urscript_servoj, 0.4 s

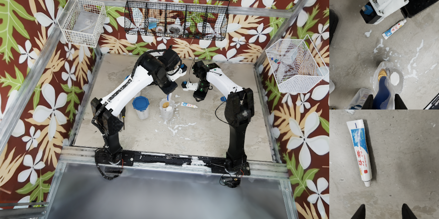R joints 24 121 104 -71 1 -47, 376 -135 79, 0 -1 -100, 95 -32 1, 43. L joints -40 103 114 -79 3 8, 299 40 259, 25 -29 -92, -76 -65 0, 24. Camera -178 43 944, 47 2 -88, 7 -100 2
servoj([0.4171, 2.1161, 1.8071, -1.2455, 0.0098, -0.8153]) # right
rq_move(138) # right
servoj([-0.7003, 1.7912, 1.9964, -1.3812, 0.0585, 0.1468]) # left
rq_move(190) # left

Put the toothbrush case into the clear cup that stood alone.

servoj([0.4171, 2.1161, 1.8071, -1.2455, 0.0053, -0.8153]) # right
rq_move(135) # right
servoj([-0.7050, 1.7069, 1.7742, -1.2020, 0.0675, 0.2376]) # left
rq_move(201) # left
